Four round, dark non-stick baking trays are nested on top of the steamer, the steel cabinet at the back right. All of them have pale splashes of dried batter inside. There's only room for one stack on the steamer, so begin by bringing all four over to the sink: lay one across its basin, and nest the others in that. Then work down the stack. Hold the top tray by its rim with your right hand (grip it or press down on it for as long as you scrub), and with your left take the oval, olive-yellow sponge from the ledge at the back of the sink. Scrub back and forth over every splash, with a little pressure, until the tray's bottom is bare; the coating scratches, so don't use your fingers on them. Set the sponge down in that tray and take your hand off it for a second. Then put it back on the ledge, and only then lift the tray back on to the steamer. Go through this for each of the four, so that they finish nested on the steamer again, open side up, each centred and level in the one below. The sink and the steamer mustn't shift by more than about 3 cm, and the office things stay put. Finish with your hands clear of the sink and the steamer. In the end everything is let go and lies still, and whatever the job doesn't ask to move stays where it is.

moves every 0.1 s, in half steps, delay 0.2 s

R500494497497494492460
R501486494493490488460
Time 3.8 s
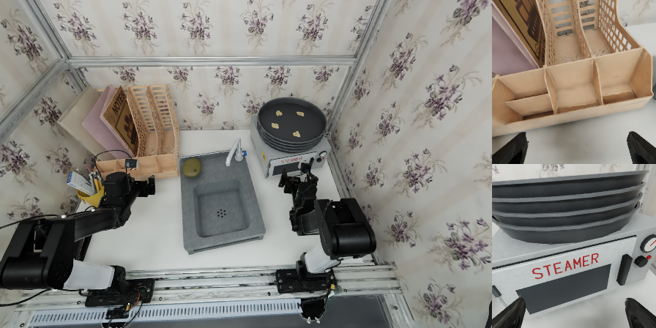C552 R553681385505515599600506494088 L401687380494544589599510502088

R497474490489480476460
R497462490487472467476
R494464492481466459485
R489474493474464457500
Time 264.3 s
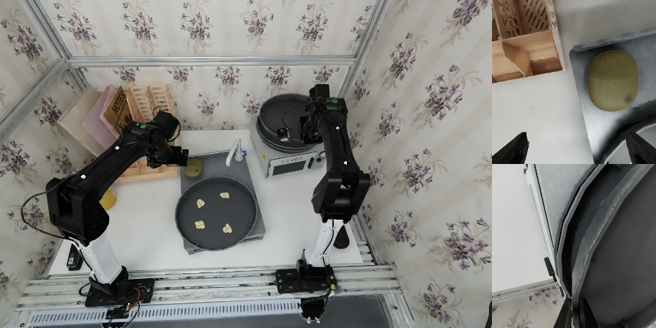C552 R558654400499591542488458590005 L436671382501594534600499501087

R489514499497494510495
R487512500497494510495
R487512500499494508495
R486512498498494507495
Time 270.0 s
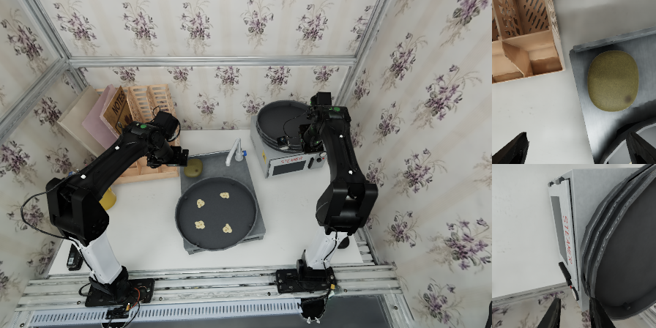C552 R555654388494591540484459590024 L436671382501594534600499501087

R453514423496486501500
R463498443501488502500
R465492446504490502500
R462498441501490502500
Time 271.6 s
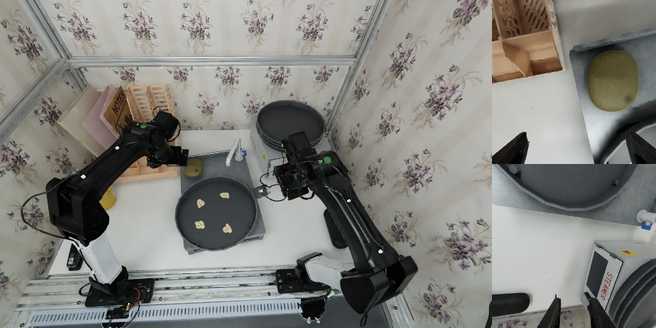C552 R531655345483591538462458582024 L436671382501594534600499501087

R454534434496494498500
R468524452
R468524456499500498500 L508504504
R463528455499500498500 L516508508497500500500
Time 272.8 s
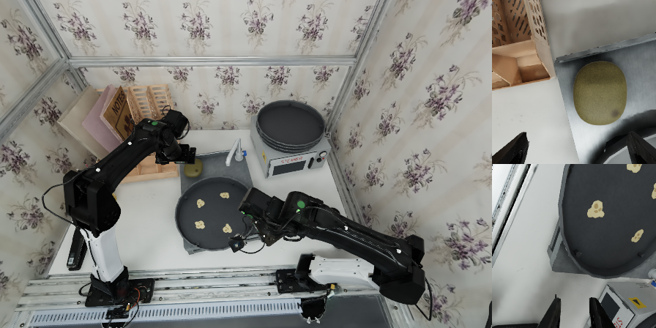C552 R512668317478592533447461575024 L443674387501595532600499500087

R462520477 L522512503
R468518482503502500500 L521512501496498501500
R473514488501502502500 L517512499
R475512491 L513510500
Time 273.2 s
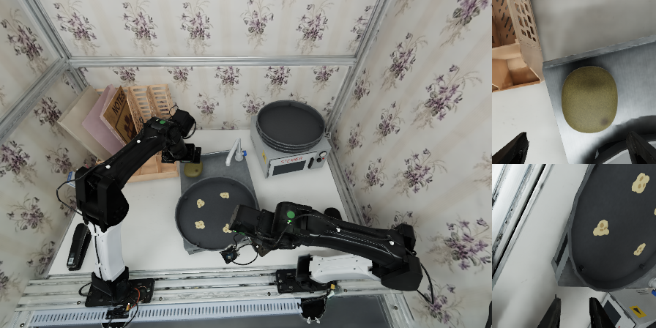C552 R507670313478592533446460574024 L446676389501595530600499500087

R478512492 L513510500
R477514490503500500500 L514510499496498501500
R480514490 L514510499
R480514490502498499500 L514510499
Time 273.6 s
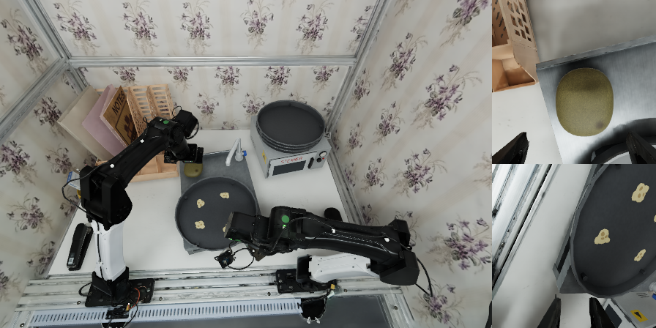C552 R505671311477591533447460574024 L448677390501596529600499500087

R484510495 L509508495
R486508498 L508506497
R488506501 L506506495
R490506500 L506506495
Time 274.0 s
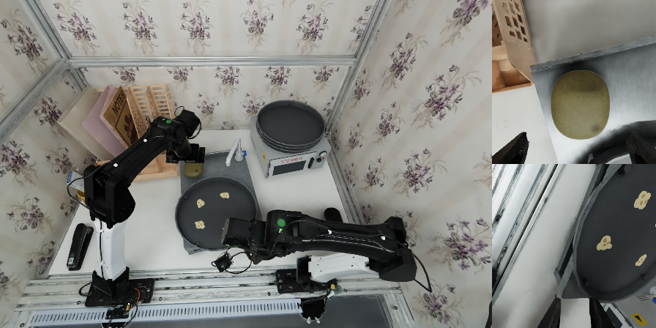C552 R504672309477592533446460574024 L449677390501596529600499501087

R490506500 L506506495
R490506500 L506506495
R491506502 L505506496
R494502502 L500504497
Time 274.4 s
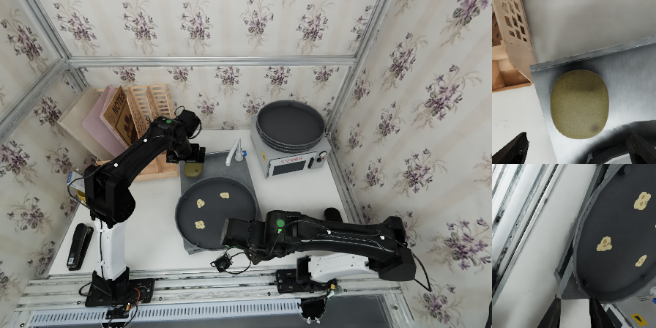C552 R503672309477592533446460574024 L449678390501596528600499501087

hold
hold
hold
hold
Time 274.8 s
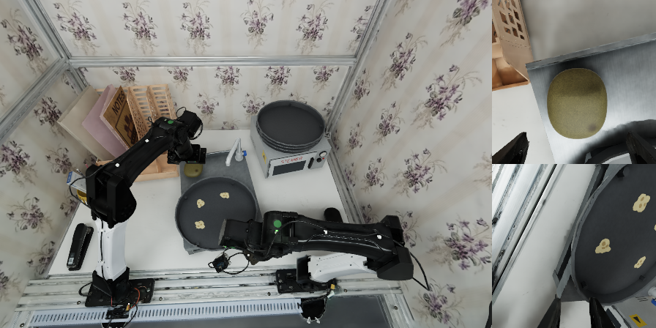C552 R502673310477591534446459574024 L450678389501596528600499501087

R498516504 L498514504
R493530508 L499528508
R490544513 L499536511498498501500
R485546517 L500540513
R481540518 L500536513
R481528515 L500528510
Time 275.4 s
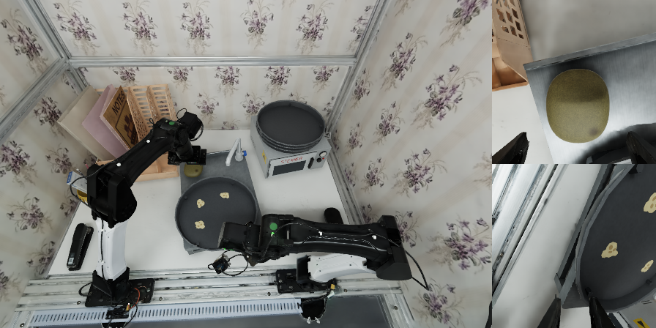C552 R502680311479592534446460574024 L450682390500596527600500501087

R480522510502496506500 L500526510
R483518508501496504500 L501526512
R488518507 L501528512
R491510507 L500524510
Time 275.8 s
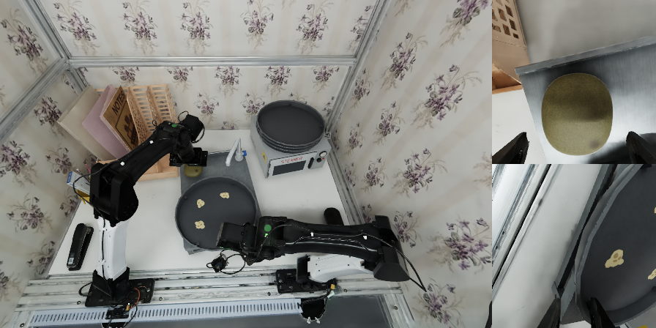C552 R500684312478591535446459574024 L450685391500596527600500501087

R492510509 L499522508
R493512508 L499522508
R495516509 L497526510
R495516506 L497526510
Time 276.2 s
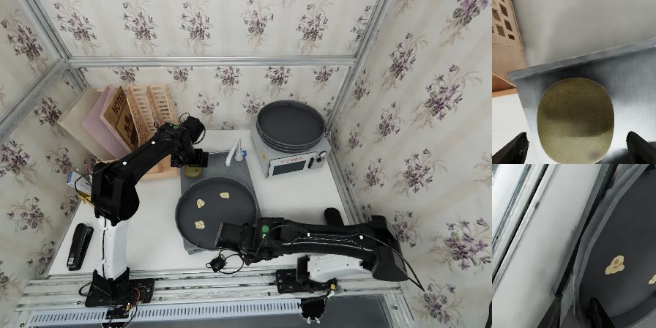C552 R499686313478591535446458573024 L450687391500596527600500501087

R496510505 L498522507
R497504502 L496516505
R497502502 L496512505
L496510505
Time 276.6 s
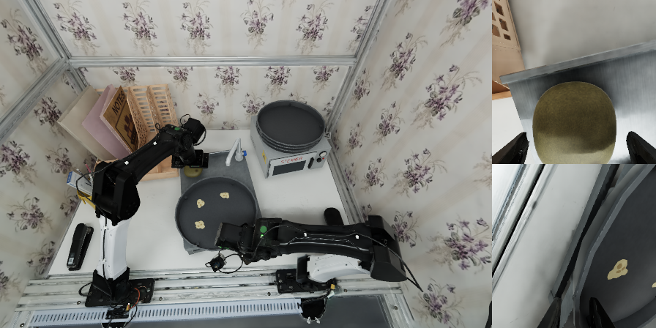C552 R499688314478591536446458573024 L451688392500596527600500501087

L495510504
L495510504
L495508504
L495504504
